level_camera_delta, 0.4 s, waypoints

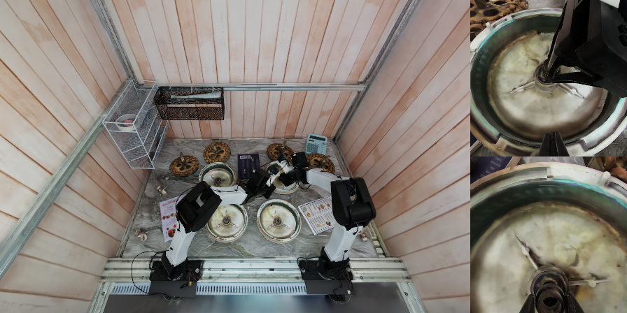R 242 864 562, -27 85 45, 87 1 50, 23. L 170 840 508, 60 60 53, 66 0 -75, 0. Camera 907, -1 77 64, 100 2 0

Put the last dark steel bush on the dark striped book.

R488433542502497503477 L499502499498500502500
